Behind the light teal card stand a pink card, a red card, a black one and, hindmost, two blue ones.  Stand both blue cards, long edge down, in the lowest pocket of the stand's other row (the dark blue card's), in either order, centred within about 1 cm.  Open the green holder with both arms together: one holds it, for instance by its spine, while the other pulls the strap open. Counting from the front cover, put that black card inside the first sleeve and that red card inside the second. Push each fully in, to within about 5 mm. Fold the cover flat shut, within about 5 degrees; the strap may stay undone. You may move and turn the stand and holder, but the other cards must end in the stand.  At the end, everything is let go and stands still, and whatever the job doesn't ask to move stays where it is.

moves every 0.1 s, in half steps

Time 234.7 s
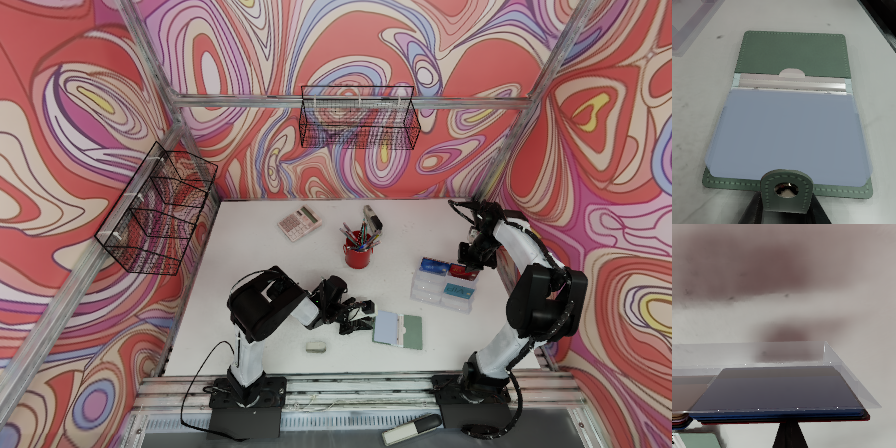C551 R608694359501600500596499471000 L532720327585551491491498400021

R499494506
R499494506
R499494506
R499494506
R501494504
R501496504
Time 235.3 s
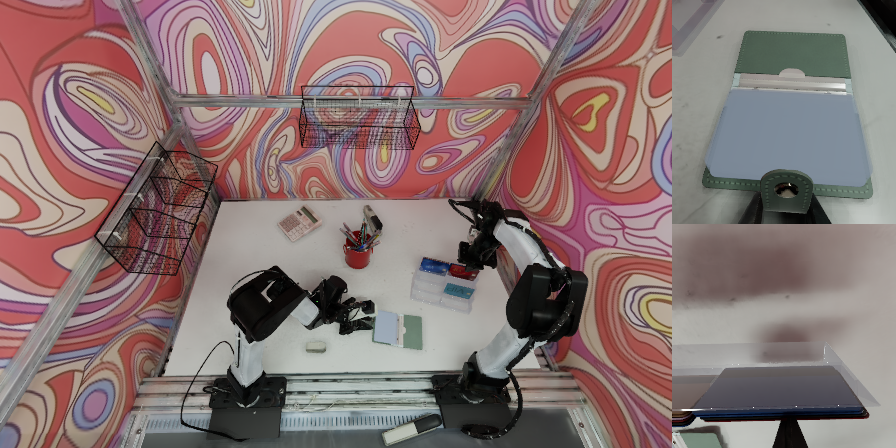C551 R608693360501600501596499471000 L532720327585551491491498400021

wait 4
R500498500
R500496500
R500494500
R500492500
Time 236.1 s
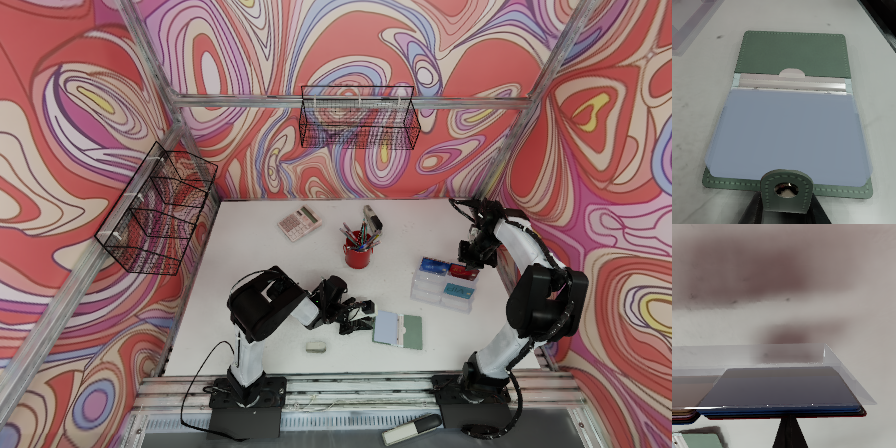C551 R608692360501600502596499471000 L532720327585551491491498400021

R500492497
R499494496
R500496497
R502498499
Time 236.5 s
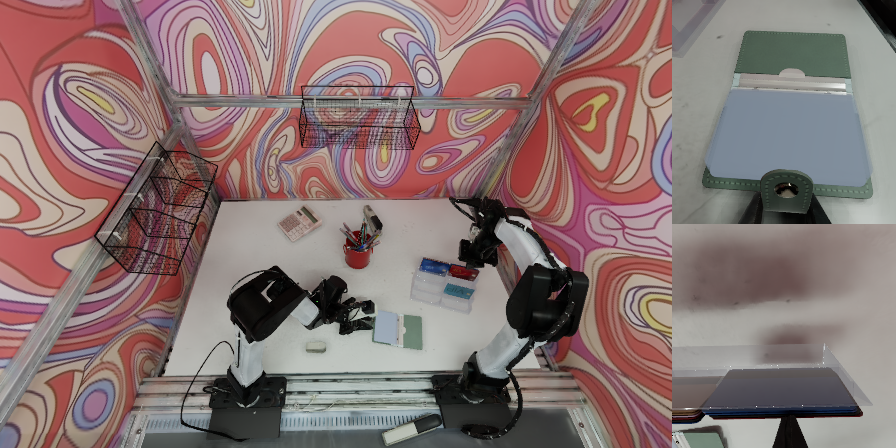C551 R608691361502600502596499471000 L532720327585551491491498400021

hold
hold
R501506494
R501506494
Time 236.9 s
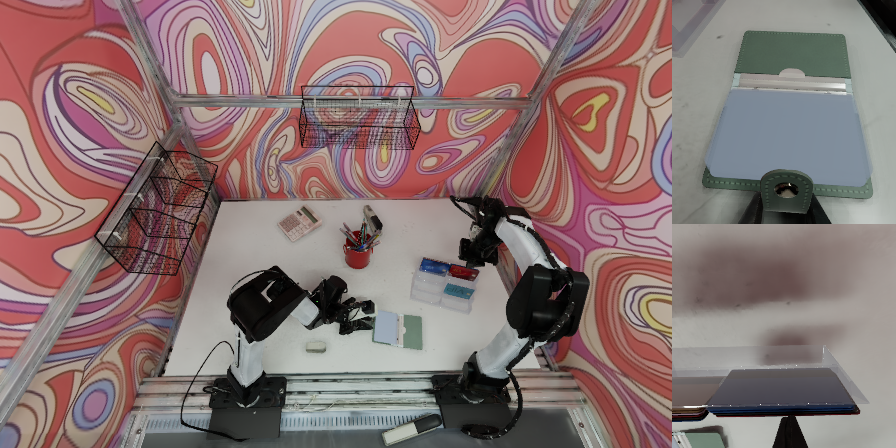C551 R608691361502600503596499471000 L532720327585551491491498400021

R499508496
R500508497
R500510497
R500512497
R500512497
R500514497
R500516497
R500516497
R500516497
R500516497
R500516497
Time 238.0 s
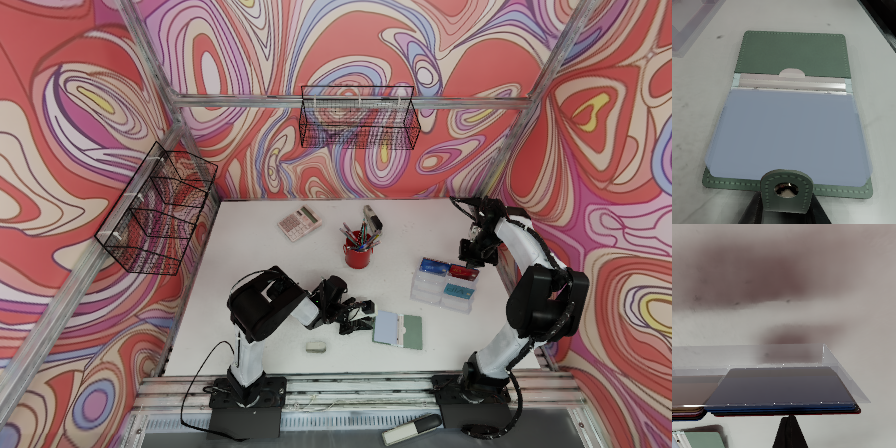C551 R608691361501600502596499471000 L532720327585551491491498400021

R500514500
R501510502
R501506502
R500504500
